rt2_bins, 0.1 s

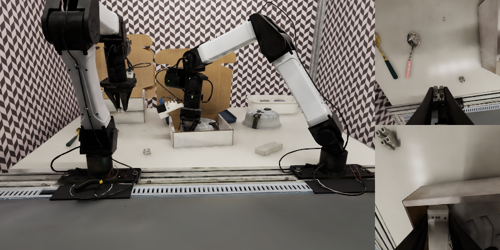R 223 69 41, -9 12 -99, 99 -4 -9, 35. L 226 286 133, 14 -2 -99, -20 -98 -1, 17. Camera -633 101 340, 95 -3 -30, -4 -100 0

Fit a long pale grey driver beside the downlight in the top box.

0 128 128 126 130 130 126 255 128 128 128 128 128 128 255
